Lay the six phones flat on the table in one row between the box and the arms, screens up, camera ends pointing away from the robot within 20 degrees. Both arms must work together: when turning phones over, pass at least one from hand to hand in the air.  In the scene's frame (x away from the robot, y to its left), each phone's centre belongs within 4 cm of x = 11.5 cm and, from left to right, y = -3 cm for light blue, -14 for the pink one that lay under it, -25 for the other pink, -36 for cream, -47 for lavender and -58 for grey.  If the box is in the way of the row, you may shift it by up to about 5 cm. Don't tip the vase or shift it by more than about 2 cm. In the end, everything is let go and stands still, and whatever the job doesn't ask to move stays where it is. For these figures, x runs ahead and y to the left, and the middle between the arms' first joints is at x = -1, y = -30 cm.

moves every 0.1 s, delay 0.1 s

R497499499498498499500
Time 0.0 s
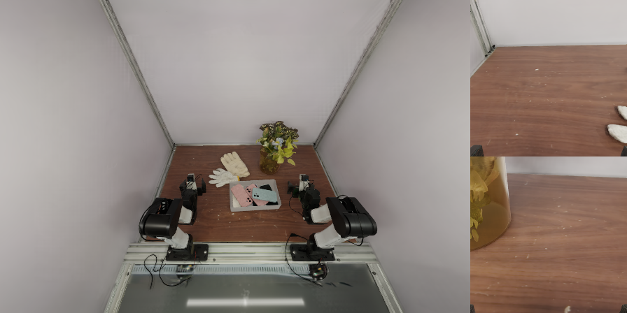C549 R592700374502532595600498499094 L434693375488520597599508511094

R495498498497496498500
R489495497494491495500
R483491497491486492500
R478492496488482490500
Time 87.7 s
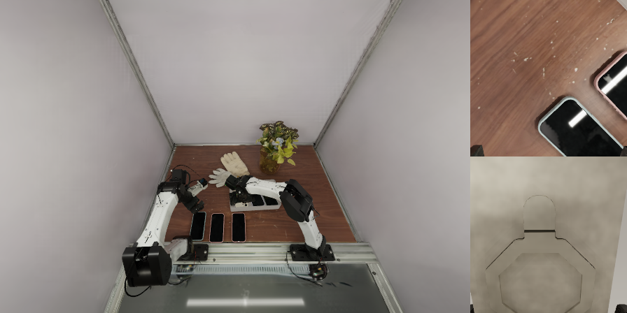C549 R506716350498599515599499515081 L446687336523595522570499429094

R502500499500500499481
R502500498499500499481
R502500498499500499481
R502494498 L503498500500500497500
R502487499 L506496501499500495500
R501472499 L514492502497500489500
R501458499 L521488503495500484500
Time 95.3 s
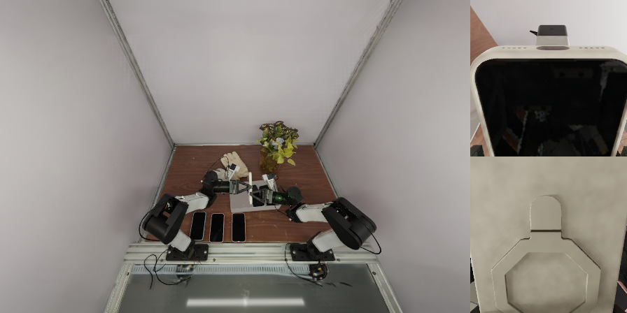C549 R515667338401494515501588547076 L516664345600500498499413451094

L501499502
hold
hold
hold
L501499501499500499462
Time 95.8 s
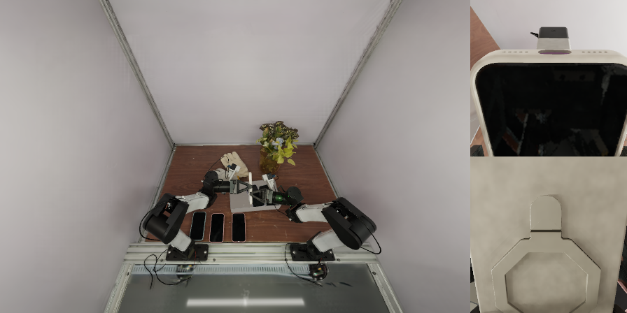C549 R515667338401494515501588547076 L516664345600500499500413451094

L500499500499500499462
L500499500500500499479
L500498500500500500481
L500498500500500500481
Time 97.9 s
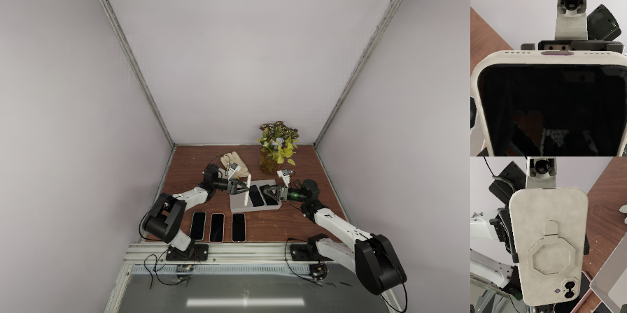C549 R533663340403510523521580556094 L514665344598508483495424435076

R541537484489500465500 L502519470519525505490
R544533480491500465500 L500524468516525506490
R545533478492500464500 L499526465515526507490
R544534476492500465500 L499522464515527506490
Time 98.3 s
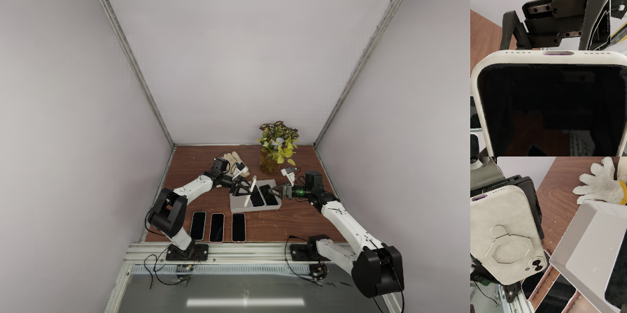C549 R544667343411536528546572552094 L517668341593521468486441420076

R540537475490499466500 L498518464516527506490
R538536476490500468500 L496515464515526506490
R538531479492500469500 L494513465514524506490
R539527482494501470500 L495511468513522506490
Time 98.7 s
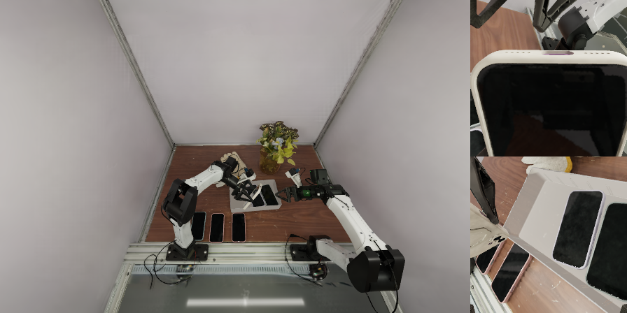C549 R556673341428563529568555549094 L520673336581537454469459414076

R539525485494502470500 L497511471512522506490
R539524486494502471500 L498511474511521506490
R539522487495503471500 L498512476511520507490
R540521488495503471500 L497512476510520507490
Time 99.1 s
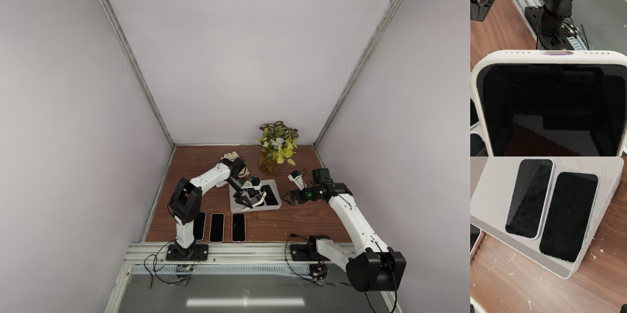C549 R567679340449581531582534546094 L521676330567552447452476416076

R539519489495504471500 L497512477510520508490
R538517489496503472500 L498513478510520508490
R532513490497503477500 L497514478510519509490
R524510489496501482500 L495515479511519509490
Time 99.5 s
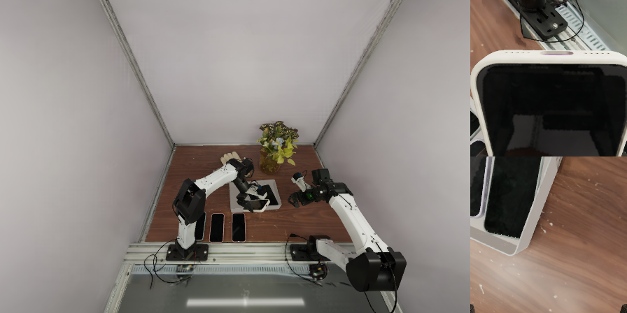C549 R578684340474591532590511542094 L524679326553566447436490424076

R515508488496500489500 L494517480511519510490
R508506487496500493500 L494518482511519510490
R503505487495499497500 L494519483511519510490
R501505487495499498500 L493519484512519510490
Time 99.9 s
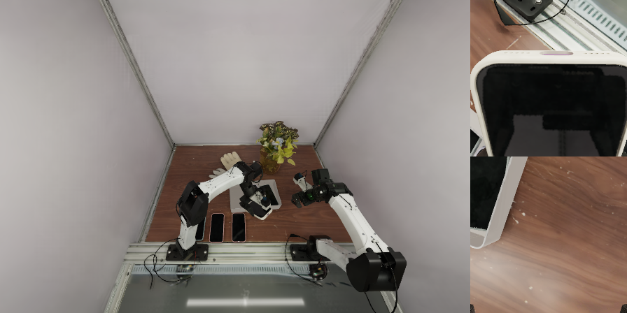C549 R583685340485593533591500541094 L526683322539579453423500436076

R499505487495499499500 L492519484512519511490
R499505487495499499500 L493519485513519511490
R499504488496499500500 L493520486513519511490
R499504491497499500500 L493520487514519511490
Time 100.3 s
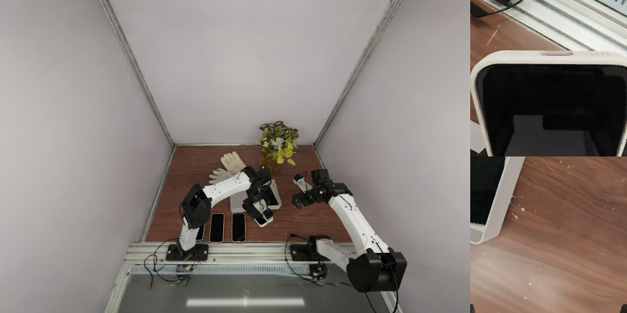C549 R583685339486594531591500541094 L527687319525589463412505453076

R500503494 L493520489515519510490
R500504496 L494521490515519510490
R499502498 L493522490515519511490
L492523490516519512490
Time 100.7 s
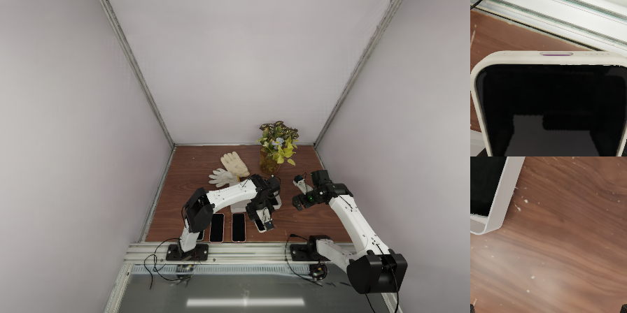C549 R583686337486595529591500542094 L529690315515596477404508472076

L490525491515518512490
L489528492515518513490
L486535494512514513490
L485540496509511512490
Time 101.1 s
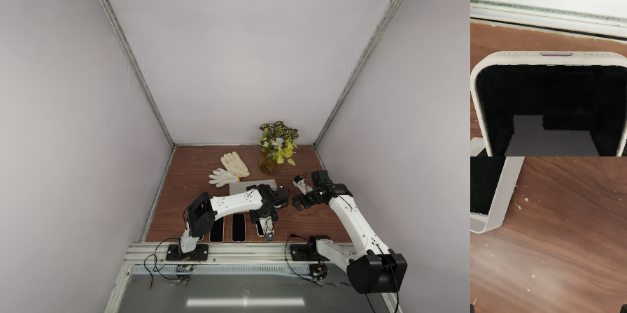C549 R583686336486595529591501542094 L531694313509599494401508491076

L484535498505507511490
L485533499502504509490
L486529499500503508490
L485529497498502507490
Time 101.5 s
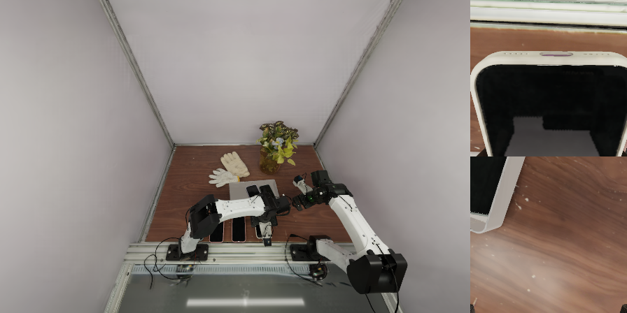C549 R583686336486595529591501542094 L531701313505600502400505498076

L485528495497502508490
L484526494497502508490
L484523494497502508490
L483522494497501508490
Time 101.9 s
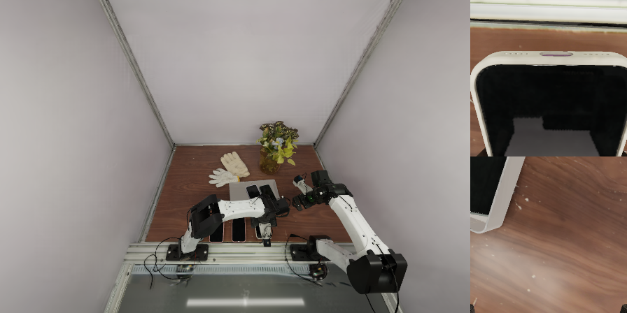C549 R583686336486595529591501542094 L532706313506600503400506499076

L483522494497501509490
L482523493496501509490
L481523493496501509490
L480520493496501509490
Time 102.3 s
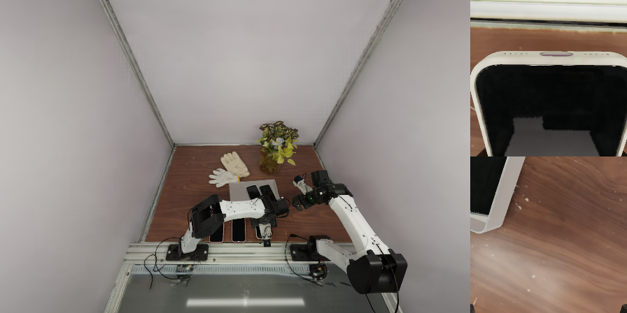C549 R583686336486595529591501542094 L532708314506600504400506499076

L481517493496501509490
L482515493496501509490
L481515493496501509490
L481514493496501509490
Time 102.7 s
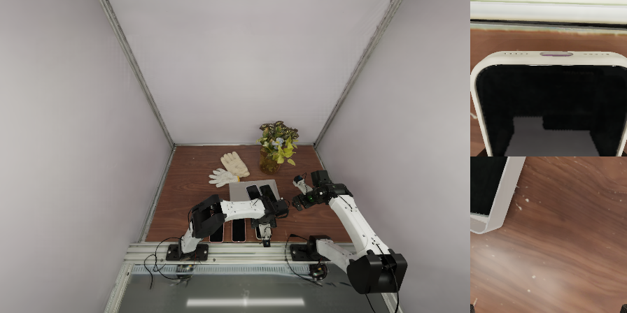C549 R582686337486595529591501542094 L532710314506600504400506499076

L481514493496501509490
L482512493496501509490
L485508494497501507490
L490503496498501504490
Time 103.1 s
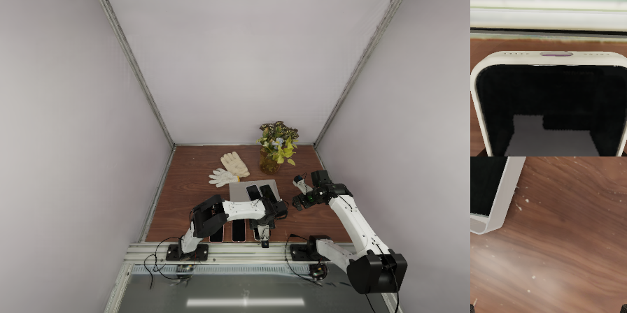C549 R582686337486595529591501542094 L529713313501600502400501499076

L495500497
L498498498
L500498499
L501498499
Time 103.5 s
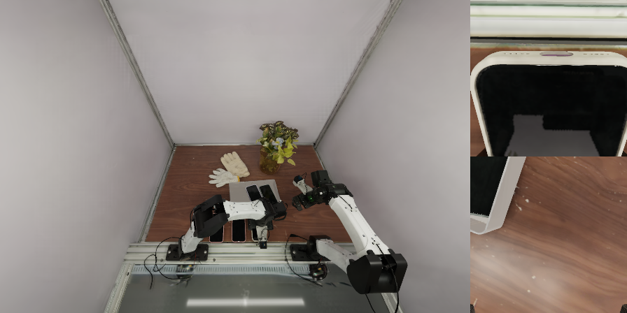C549 R582686337486595529591501542094 L527714312498600501400498500076

L501498500
L501498500
L501498500
L501498500
L501498500
L501498500
L501498500
L501498500
L501498500
L501498500
L501498500
L501498500
L501502501
L501505502
L501508503
L502510504
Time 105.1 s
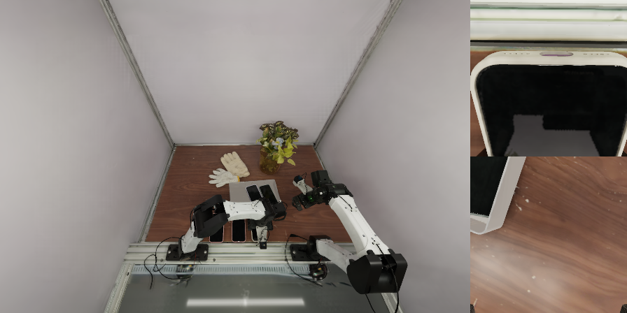C549 R582686337486595529591501542094 L527714312498600500400498500076

L503509503
L503510503
L503512502
L502511502
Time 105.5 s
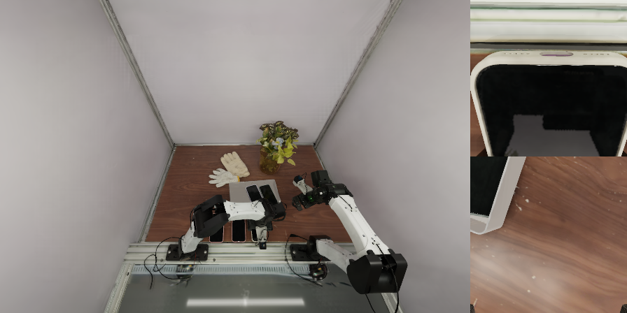C549 R582686337486595529591501542094 L527715312498600501400498500076

L502510502
L502508502
L502508502
L502508501
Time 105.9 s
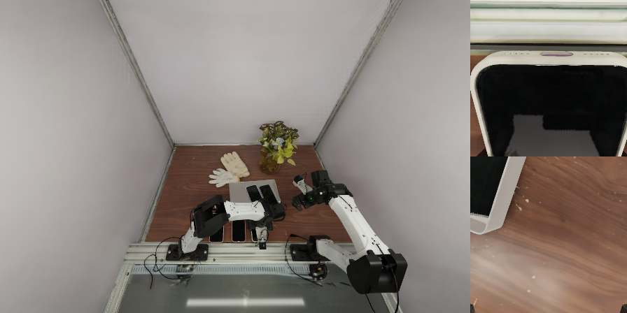C549 R582686337486595529591501542094 L527716312499600501400499500076

L502508501
L501507501
L500507501
L499506501
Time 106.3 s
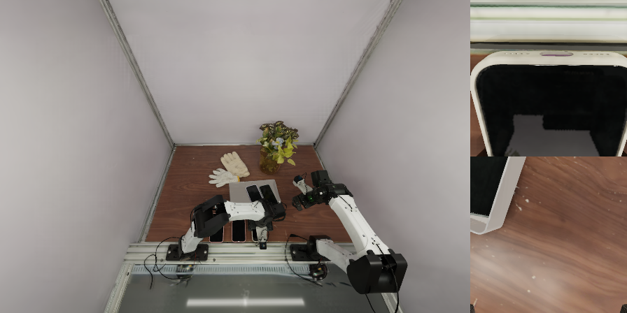C549 R582686337486595529591501542094 L528717312500600501400500501076

L499503501
L499502501
hold
hold
L499502500
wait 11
R498494496 L500502500500500501519
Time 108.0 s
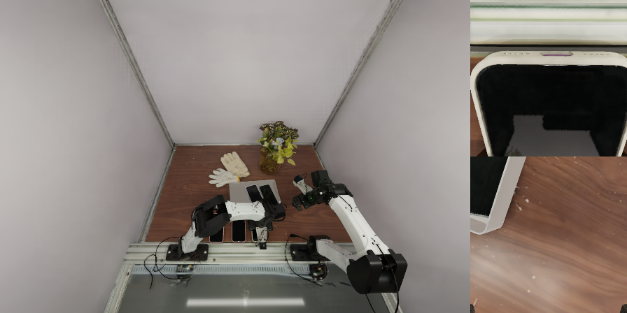C549 R582686337486595529591501542094 L527717312499600501400499501076

R497488493500501500500 L500502500500500501519
R492477486501503500500 L500495500500500500516
R488469480500504500500 L501488500
R491475480499505500500 L502487500
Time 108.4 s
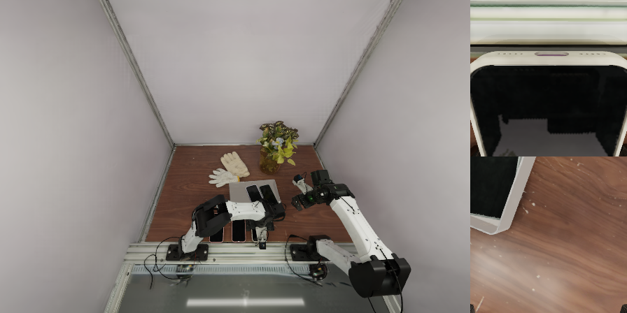C549 R580681336485594532590500543094 L527718312498600500400498501093

R486485487497507500500 L500473502500499499500
R479495494496509499500 L498459503501498499500
R471503506496508499500 L493452509501494497500
R471507516498510499500 L487449514501492495500
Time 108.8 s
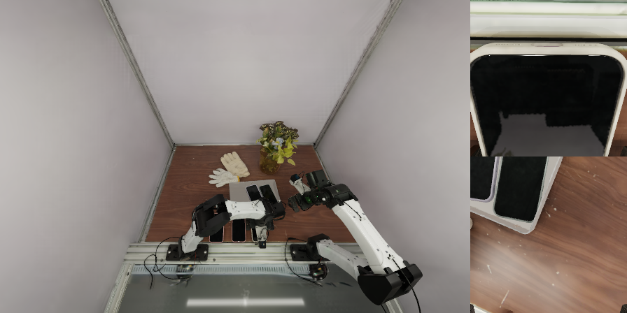C549 R571675332483593533590501544094 L526716313497600500400497500094

R473512525500512499500 L481449516501489494500
R471512530503511499500 L476453519501487493500
R469510533505511500500 L471460518500485494500
R469509534506510500500 L467466518499483494500
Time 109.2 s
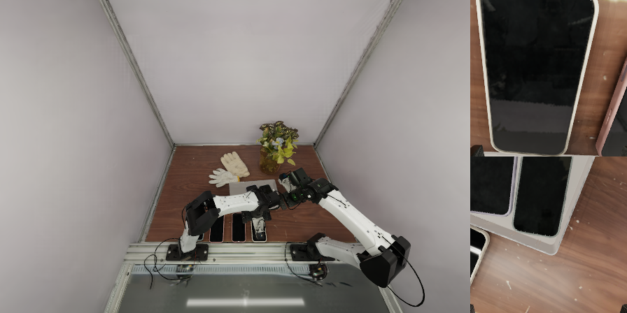C549 R561680336485595529591502541094 L521705320502600501401502489094

R467508536506510500500 L466468517500482493500
R466508536506509501500 L467468515500482492500
R466508536506509501500 L469468514501483492500
R466509535506508501500 L471469513502483491500
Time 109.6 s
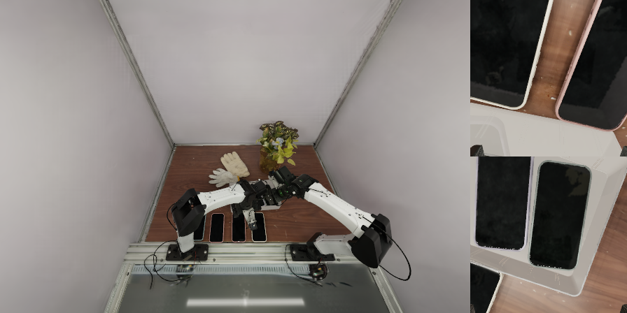C549 R549684344487594531593501537094 L510700328505600501404505472094

R466510534506508500500 L469472511502483491500
R465510534506508500500 L468473510502483491500
R468511537505509500500 L468473510503481490500
R472511540505510500500 L467473510503480490500
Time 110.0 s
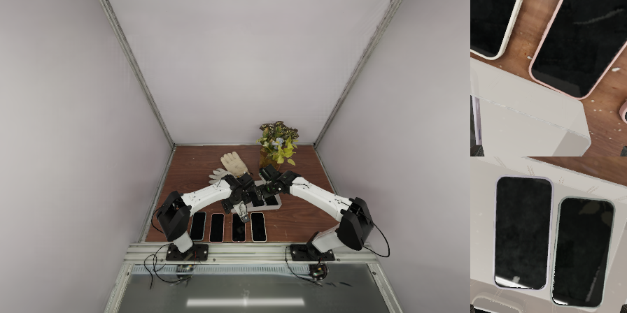C549 R537688352487593533594501534094 L498696333510599504411510455094

R480510536505510500500 L472476506503483491500
R486508529505509499500 L471477505504483490500
R490506523504507499500 L468479503504481490500
R494504519503506499500 L473481501504484491500
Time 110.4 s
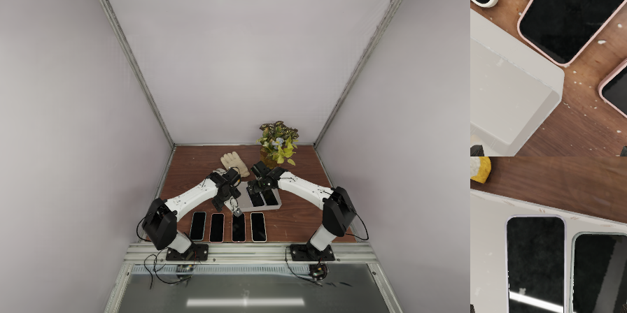C549 R530691361488593536596501527094 L486692337514599508422516440094

R498504514503505498500 L474481501505483491500
R502504509502504498500 L477483499505484491500
R503503507502503497500 L477486498504484491500
R503503507502503497500 L485485499504489493500
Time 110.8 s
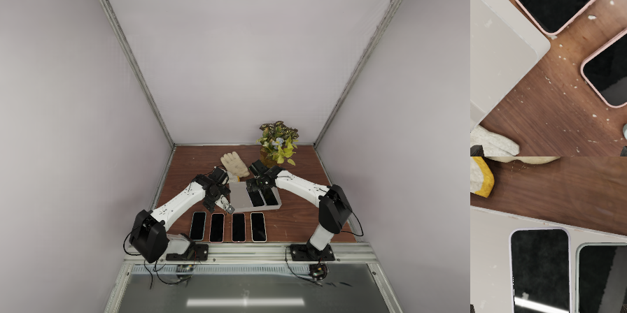C549 R528692363488592537597502525094 L476690337518598513435522428094

R503504507502503497500 L490486498504490493500
R502504506501503498500 L491488497503490493500
R502503504 L489488497503489493500
R501500502 L491487498504490494500
